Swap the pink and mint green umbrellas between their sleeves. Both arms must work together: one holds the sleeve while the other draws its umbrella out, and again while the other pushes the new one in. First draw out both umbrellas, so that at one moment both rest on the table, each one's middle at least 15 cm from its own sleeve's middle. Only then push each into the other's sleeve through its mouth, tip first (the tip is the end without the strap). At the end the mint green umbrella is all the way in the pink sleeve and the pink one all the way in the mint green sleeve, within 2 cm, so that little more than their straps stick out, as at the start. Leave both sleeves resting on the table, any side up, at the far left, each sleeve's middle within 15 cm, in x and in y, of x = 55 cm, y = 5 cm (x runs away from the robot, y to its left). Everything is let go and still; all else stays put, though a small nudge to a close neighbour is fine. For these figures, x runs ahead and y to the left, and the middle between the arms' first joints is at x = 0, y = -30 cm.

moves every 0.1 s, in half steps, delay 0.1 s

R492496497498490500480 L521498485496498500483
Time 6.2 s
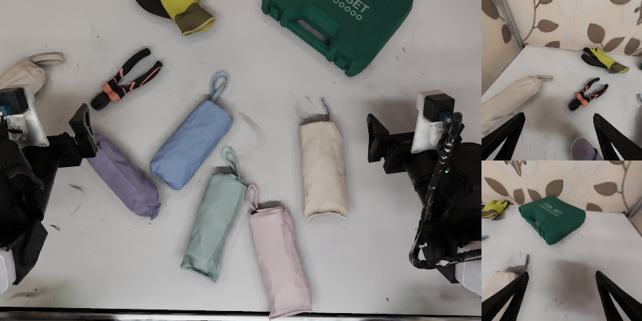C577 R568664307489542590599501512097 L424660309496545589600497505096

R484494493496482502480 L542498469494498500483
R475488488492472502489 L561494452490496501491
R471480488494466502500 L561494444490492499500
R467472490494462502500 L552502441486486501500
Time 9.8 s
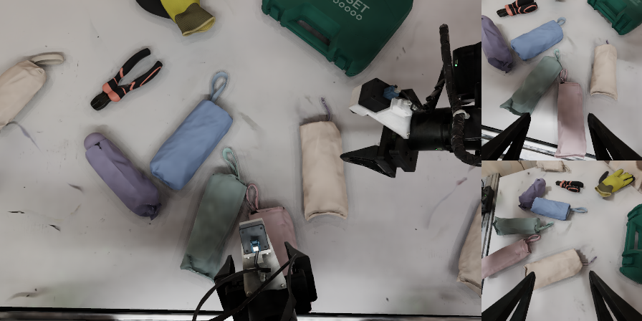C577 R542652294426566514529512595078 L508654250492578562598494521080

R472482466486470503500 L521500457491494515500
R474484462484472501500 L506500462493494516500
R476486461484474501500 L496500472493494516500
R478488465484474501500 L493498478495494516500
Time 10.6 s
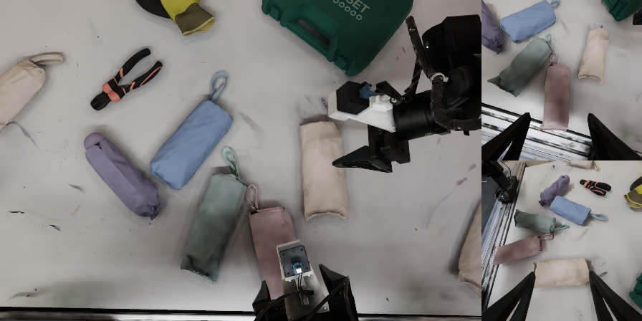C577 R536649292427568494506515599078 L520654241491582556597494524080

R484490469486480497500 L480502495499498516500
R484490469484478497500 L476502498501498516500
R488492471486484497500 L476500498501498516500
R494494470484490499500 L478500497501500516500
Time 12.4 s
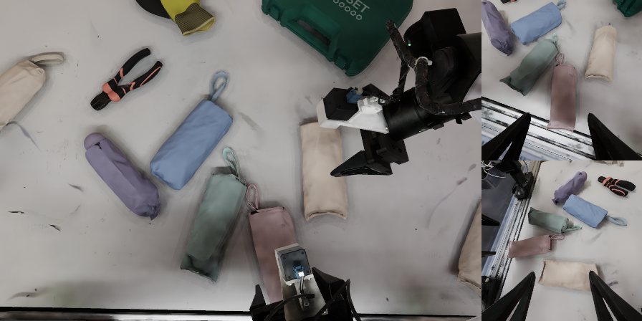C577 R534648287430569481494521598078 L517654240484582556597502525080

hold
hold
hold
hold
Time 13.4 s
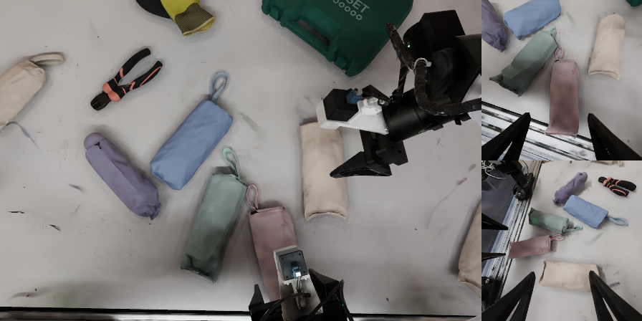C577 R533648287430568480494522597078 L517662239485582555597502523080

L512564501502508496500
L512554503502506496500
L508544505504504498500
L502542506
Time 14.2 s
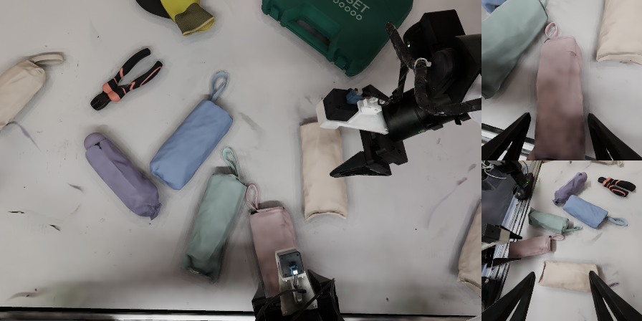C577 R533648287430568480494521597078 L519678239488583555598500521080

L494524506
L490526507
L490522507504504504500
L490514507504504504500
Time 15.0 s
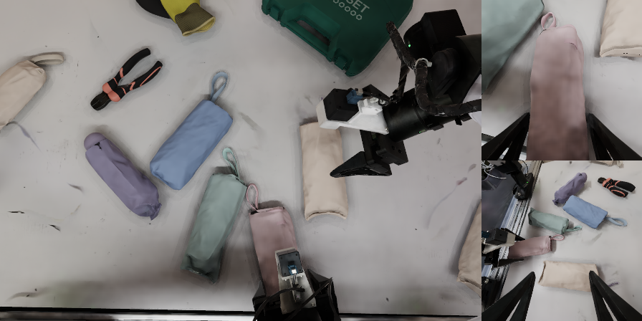C577 R533648287430568481494521598078 L519682239489583555598499520080

L490504505
L494502504
L496502502
hold
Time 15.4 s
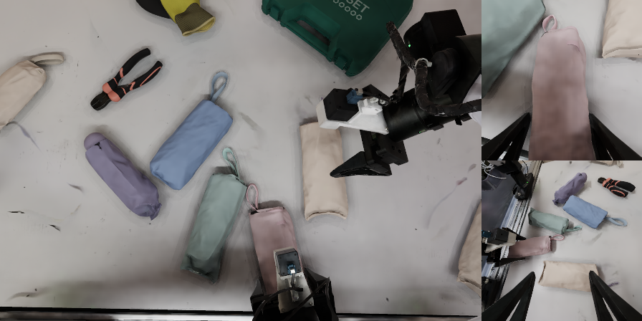C577 R533648287430568481494521598078 L519682239489582557598500519080

hold
hold
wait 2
L498500500500500500460
L498498500500500500460
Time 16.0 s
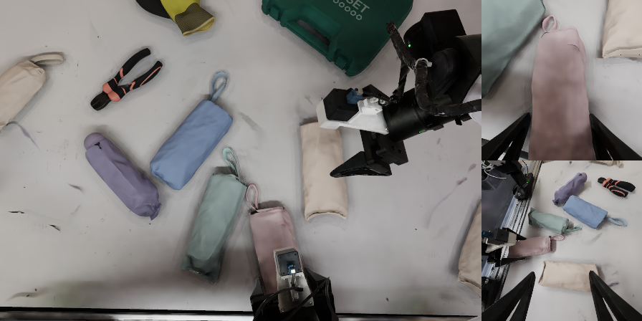C577 R533648287430568481494521598078 L519682239488581557598501519071

L498498500500500500460
L500498500498500500460
L500498500498500500460
L500498500498500498460
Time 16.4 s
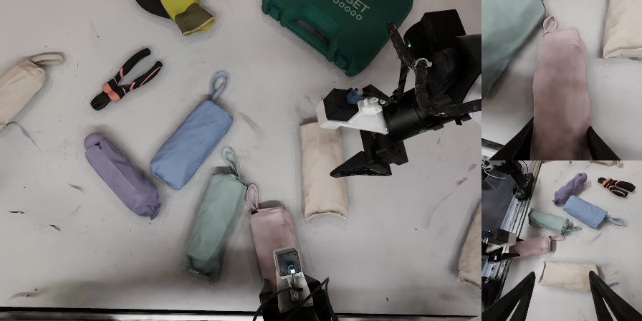C577 R533648287430568481494521598078 L518682239488581557598501519050

hold
hold
hold
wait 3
L500470498
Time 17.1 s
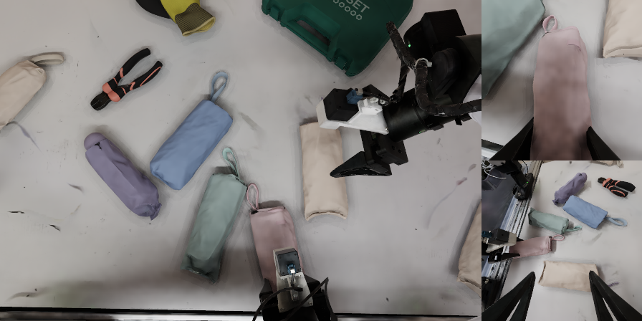C577 R533648287430568481494521598078 L518682239488581557598501519050

L500442498
L500414498
L502388502500502498490
L506368506504504494490
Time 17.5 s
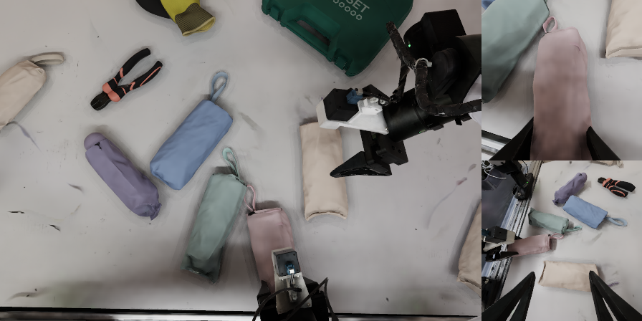C577 R533648287430568481494521598078 L517678238487582555598504519050

L502388508506504496490
L479406523506516500490
L458420541506530504490
L460436541506528504490
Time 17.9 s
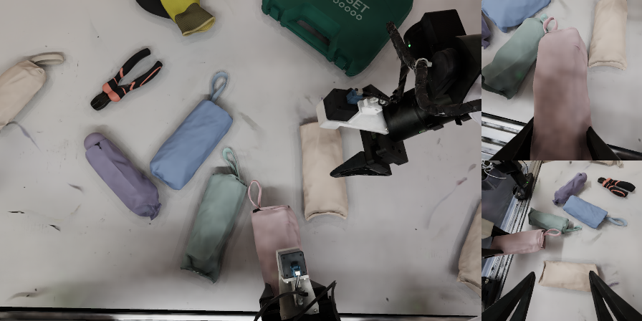C577 R533648287430568481494521598078 L516667239490583555599503514050

L465444552508536498490
L474460558510544495490
L462470565512552497490
L468466572512556493490
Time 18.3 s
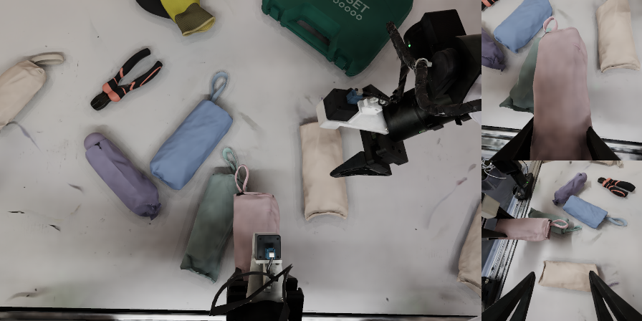C577 R533648287430568481494521598078 L504663244495584554600509496050

L479460573513558489490
L484460571513562487490
L488462567513562487490
L490464565513564487490
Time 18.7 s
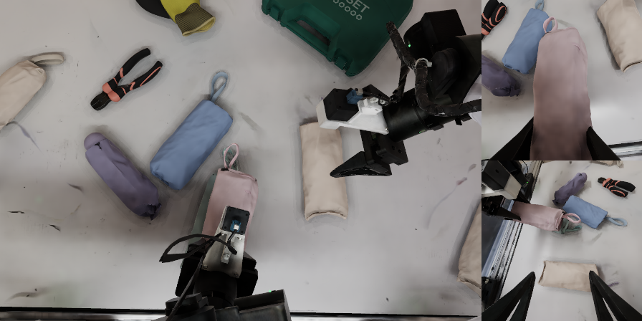C577 R533648287430568481494521598078 L491663254506584554595512471050

L492462567513564487490
L494460566513566485490
L496458568515568483490
L496456566517570483490
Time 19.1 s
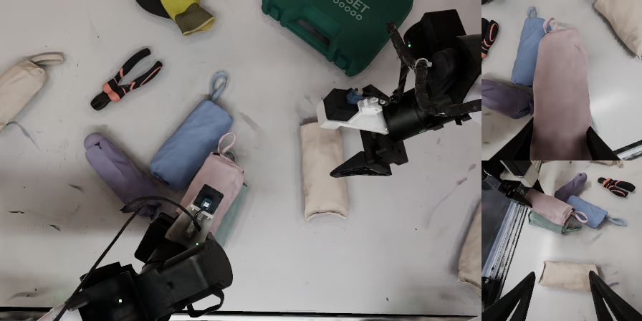C577 R533648287430568481494521598078 L479664263519586548582513445050

R482504503 L498454566519570481490
R464508506 L498450568521572481490
R439514512 L502448566521572479490
R419520515 L502446566523572479490
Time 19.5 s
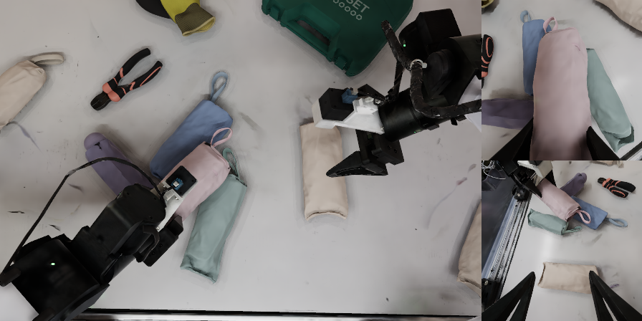C577 R531648287430569480494521598078 L469665270529587541568511428050

R429522517 L517446553523562477490
R427528523 L515446553525562478490
R424534527 L510448560523562479490
R434534526 L512444559523552479490
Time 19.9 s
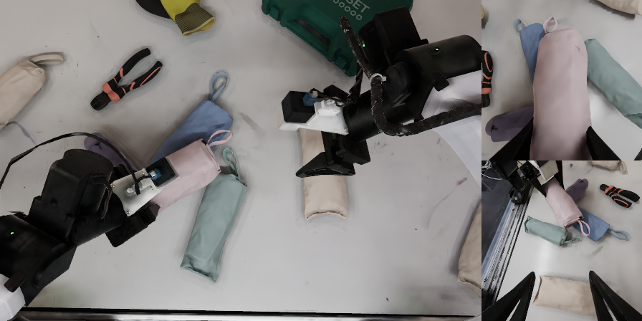C577 R518650288431569480493520598078 L462666275541586530546509412050

R436528526 L502440568525556478490
R444520530 L500440566527560476490
R456514529 L504444558523552479490
R469510524 L503450554523548479490
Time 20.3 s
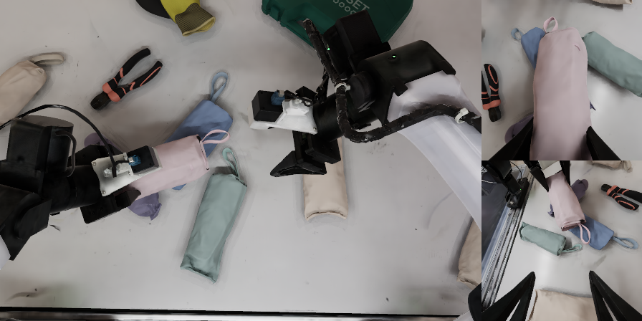C577 R510653289431569479493522597078 L456664283548584524530510405050

R481510521 L507450544521546479490
R487508521 L507452546519542479490
R489508519 L503454546519534479490
R489508517 L510456537519528479490
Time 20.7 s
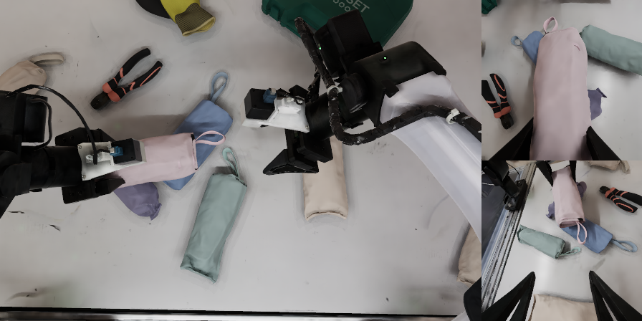C577 R509653289430569480494522597078 L452663286553583517513511401050

R489510517 L514458531517526479490
R491508513 L514458531515522481490
R495504508 L512458535513520481490
R496500502 L510458537513518479490
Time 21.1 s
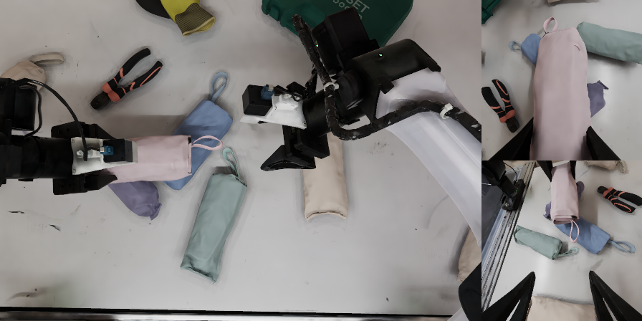C577 R509654291430569481494522597078 L451663287555583513504513401050

R496498500 L510462535513516479490
L512462531513514479490
L518462529513510481490
L522462527511508479490
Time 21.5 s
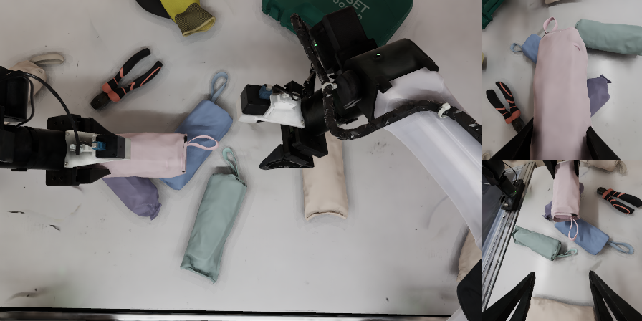C577 R508654292430569481494521598078 L449662289556582510498514401050

L522462527511504479490
L522462527511504479490
L522462527511502481490
L520468525509502481490
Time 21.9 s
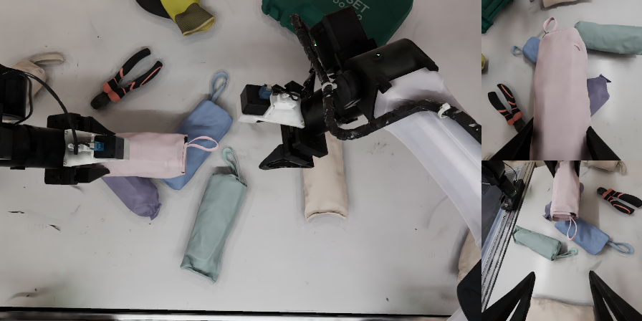C577 R508654292430569481494521598078 L449661290558581510496515401050

L517476515505502486490
L512486507501500490490
L508494503502500494490
L504496502
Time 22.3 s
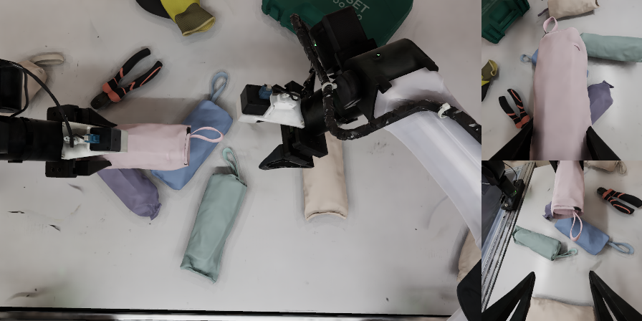C577 R508654292430569481494521598078 L451658292562577512497518402050

hold
hold
hold
hold
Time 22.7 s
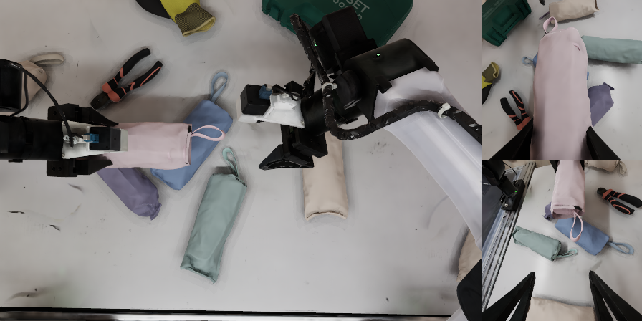C577 R508654292430569481494521598078 L452658292563576512497519402050

hold
R478502499498500498500
R456504499496500496500
R428506499496502496500
R414510499496502496500
R418512503496506494500
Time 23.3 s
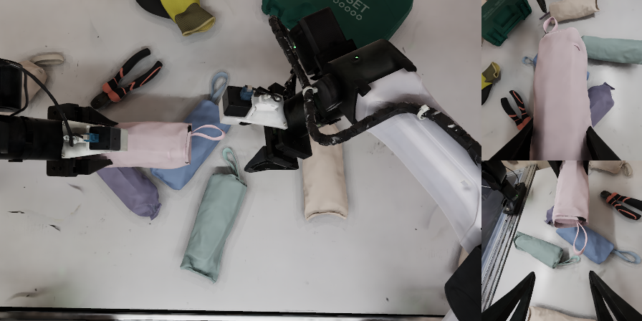C577 R498654289431568477492524597078 L452658292563576512497519402050

R421512511496508494500
R429510515498508494500
R429506511500506498500
R448506507502506496500 L504500498
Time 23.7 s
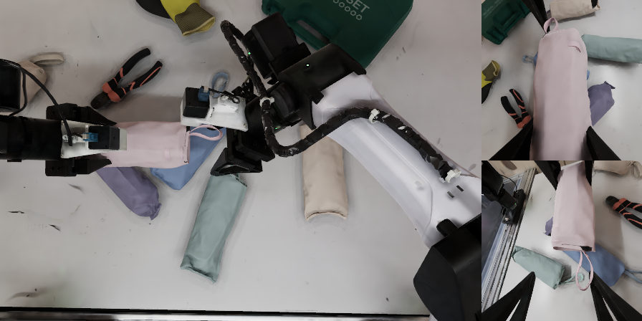C577 R486656289432569475494528596078 L451658293563577513497518402050

R458504509504506496500
R467504510504504498500
R467504510504504498500
R473506510504502498500
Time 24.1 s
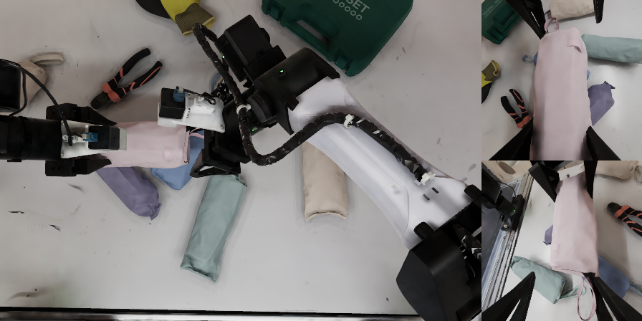C577 R480655289431568476495529595078 L451658293563577513498518402050

R475506512506502496500
R477506511506502498500
R479506509506502496500
R483508511506504496500
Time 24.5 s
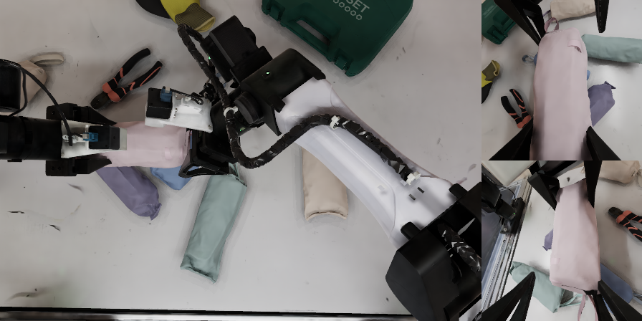C577 R477655289431568475495530595078 L451658293563577513498519402050

R485508513506504496500
R491508513506504496500
R495508514508502498500
R497508514508502498500
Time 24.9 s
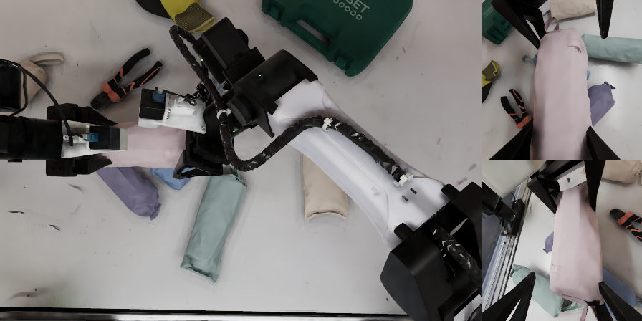C577 R475655288431568475496531595078 L451658293563577513498518402050

R497508514508502498500
R497508514508502498500
R499506512508502498500
R499504508
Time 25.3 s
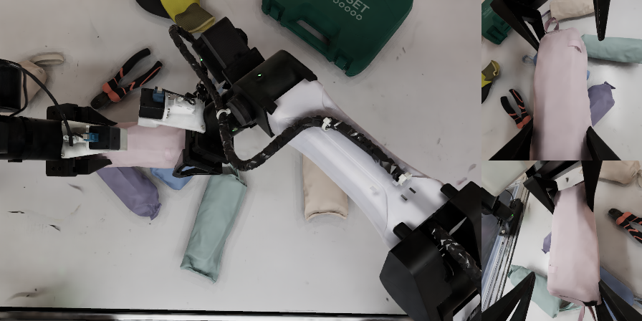C577 R475656289432569476496529596078 L451658293563577513498518402050

R498502504
hold
hold
hold
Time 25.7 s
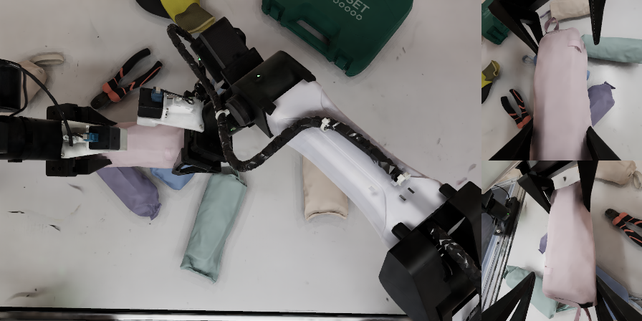C577 R475656290432570478497527596078 L451658293563577513498519402050

R502500498498500500460
R502500498498500500460
R502500498498500500460
R502500498496500500460
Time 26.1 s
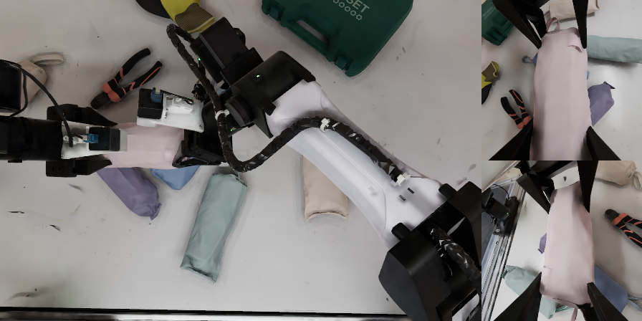C577 R475656290432570479496526597052 L451658292563577513497519402050

R502498498496500500460
R500498498496500500460
R512498499
R522498499498500498490
R544496497
R566494496498498496490
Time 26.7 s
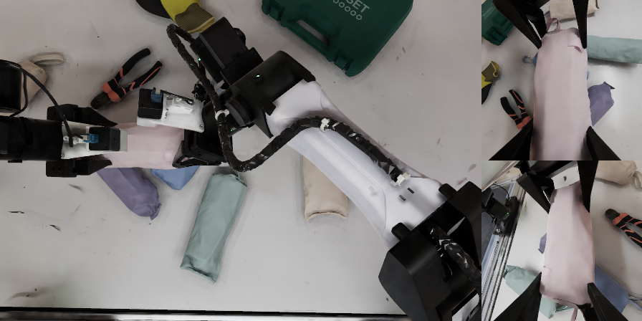C577 R475656290432570478496527596052 L452658292563577512497518402050

R592492496500498494490
R610486499501500492490 L496498504
R606486497501500490490 L494500502
R606484497503500492490 L494500502
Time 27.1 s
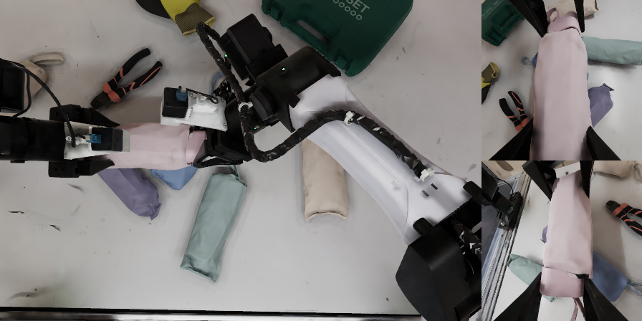C577 R486656290432570476496529596052 L452658292564576513497519402050

R606484497504500494490 L494500500
R598484496506500494490 L496502498
R602482496506500496490 L496502498
R598480496506498496490 L498502496
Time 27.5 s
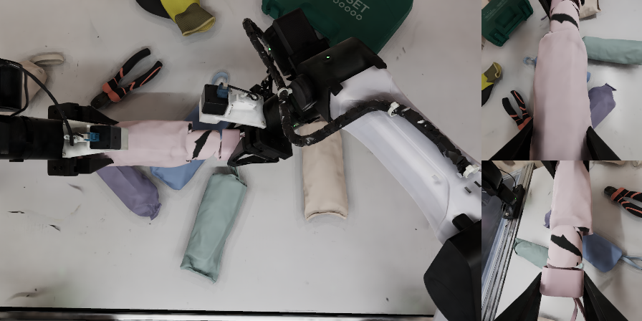C577 R498656290433570475496530595052 L452658293564576513498519402050

R594480496506498496490 L498502496
R570480496506498498490
R560480494508498498490
R545472487508496501490
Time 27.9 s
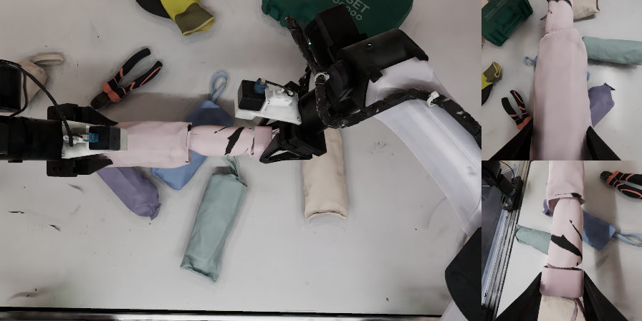C577 R510657292435572476499531595052 L452657292564576513498519402050

R539466484508494503490 L500504502
R535462484508494505490 L500504504
R533462488508494507490 L500504504
R529466486508494505490 L498504504
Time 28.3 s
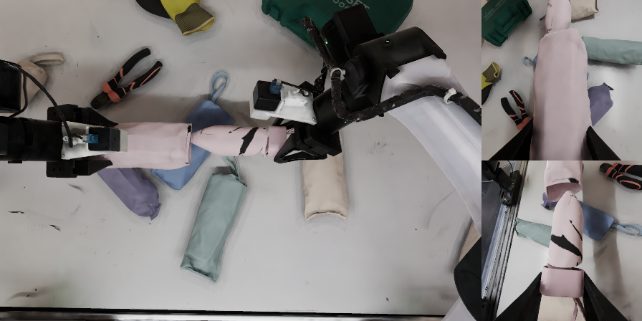C577 R515657292436573477499530595052 L452657292564576513497519402050

R525466484506494506490 L498504504
R523466483506494506490 L500504502
R525466482506494506490 L500502502
R521466485506496506490 L498504502
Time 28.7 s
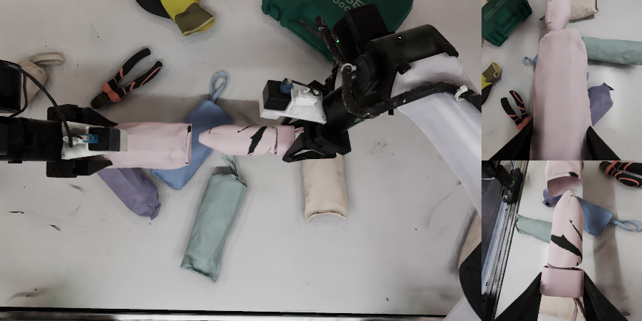C577 R518657292436573476499530595052 L452657292564576513497519402050

R515466483506496506490
R509466483506496506490
R507466484504496506490
R507468484504496506490
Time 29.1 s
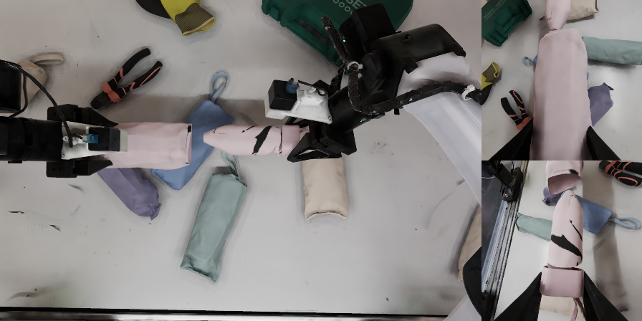C577 R520656292436573477498529596052 L452657292564576513497519402050

R507468484504496506490
R505470488504498506490
R501480492
R498492494
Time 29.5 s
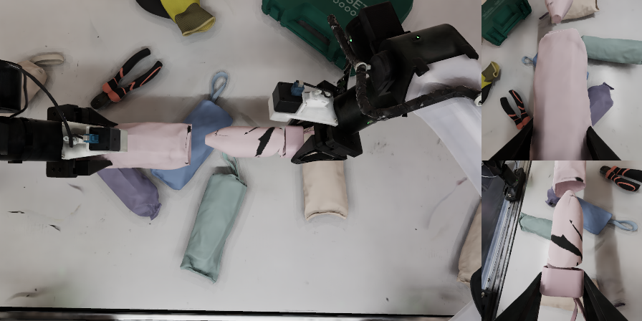C577 R521653290435573478497526596052 L452658292563576512497518402050

R498502496
R496502498
R496500500
R496500502
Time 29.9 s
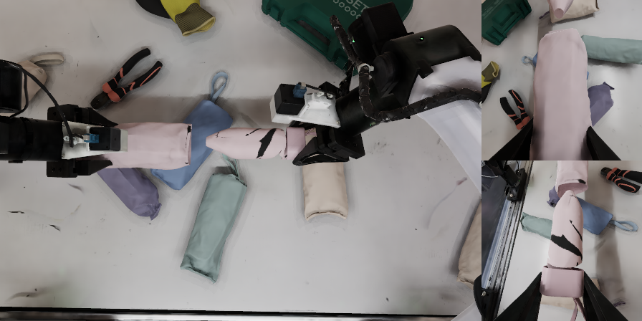C577 R521652289435573477496527596052 L452658292563577512497518402050

R496500502
hold
hold
R500502502
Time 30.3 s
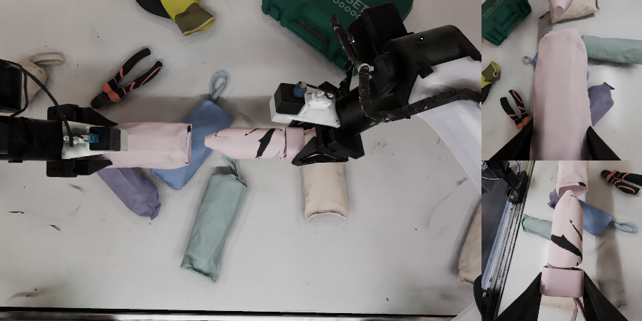C577 R521652289434572477496527596052 L452658292563577513497518402050

R500502502
R500504502
R509508477504496500490 L486500493498492500490
R517512451508494499490 L471500484496482500490
R525512426514492499490 L456500477494474500490
R529498424524490500490 L450500465492468501490
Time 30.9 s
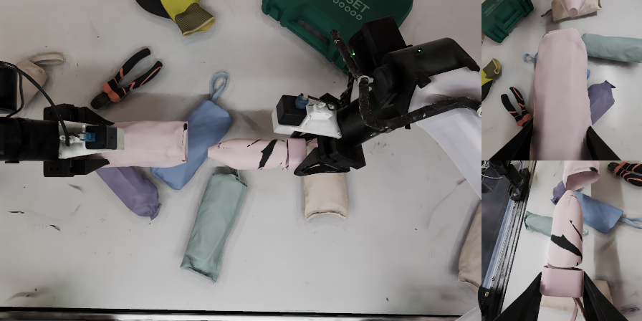C577 R523656281435571474495530595052 L448658292562577515503517402050

R530494432530488502490 L450498463494466500490
R521498459526490500490 L466498470494474500490
R523508458524490498490 L466500472494474500490
R527516450524490496490 L462502472492472499490
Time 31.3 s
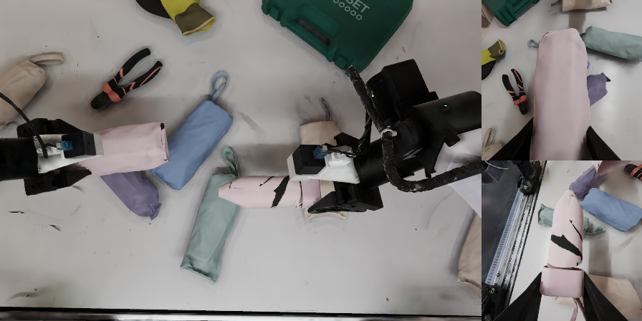C577 R526654270434572478491521597052 L442658288559577523516516403050

R534518432524488496490 L452504465492466499490
R527510450522490497490 L464502470492472499490
R527512454524490496490 L466502468492474499490
R529520450524490494490 L464504466492472499490
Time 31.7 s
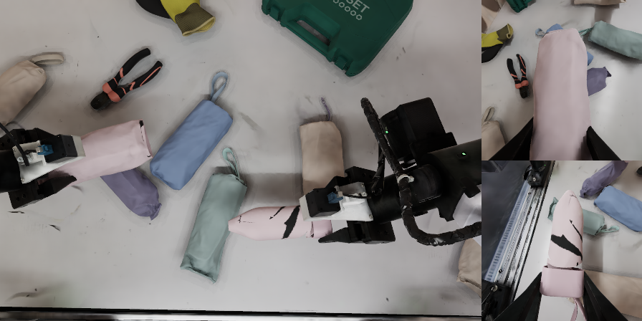C577 R530655259433572481486514598052 L435657286556578529530514406050

R536526432522490495490 L455508459490466499490
R529518450520490493490 L468506464490474499490
R526538464518492495490 L468506466490474497490
R522562469516492493490 L464508464490472497490
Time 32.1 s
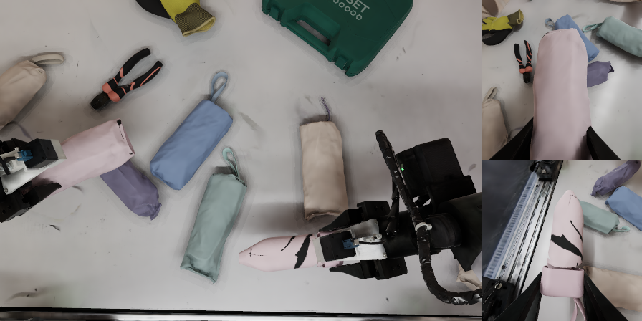C577 R533657250433573484483507598052 L428657283552578535542513410050

R526584460514492493490 L455508457488466495490
R519588479514494493490 L453506453490464495490
R512590503516496495490 L453508453488462495490
R507586520516498495490 L457510453488466495490
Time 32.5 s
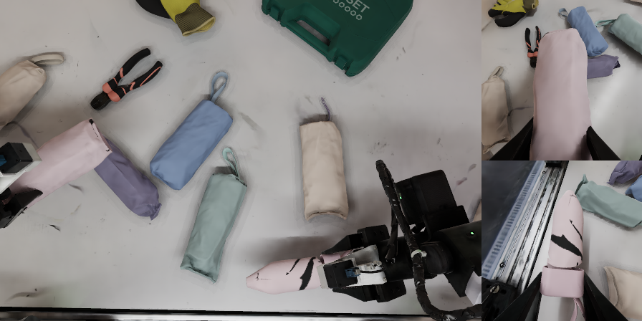C577 R536669242434573482480506598052 L420657279546579542557510418050

R506580524514498493490 L451510451488462493490
R506568524516498493490 L442512446487456491490
R506546524514498493490 L449538449487460491490
R505530518512498493490 L463562454489466491490
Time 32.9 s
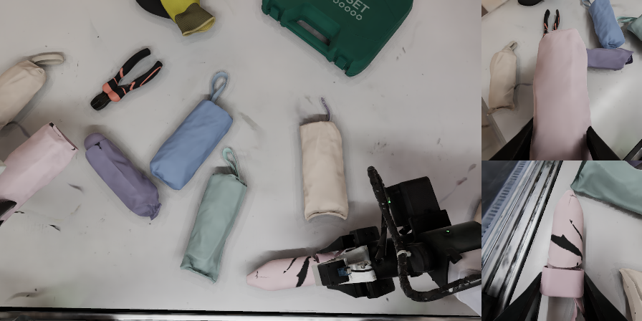C577 R536680242434573483480504598052 L407658273536579549576506435050

R507518514510498493490 L480570465492476493490
R508514507508498494490 L489572479494484496490
R508514503503498492490 L494564494498492500490
R510514501503498492490 L498560498
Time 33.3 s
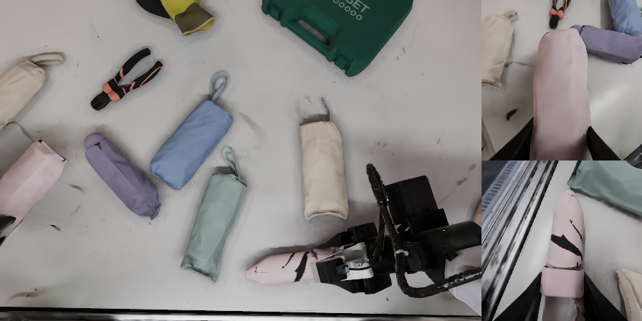C577 R535680244433573486480501598052 L405668268535580548581500441050

R508514499501500492490 L498552498
R506510498 L498542498
R504506498 L498530498
L500526498
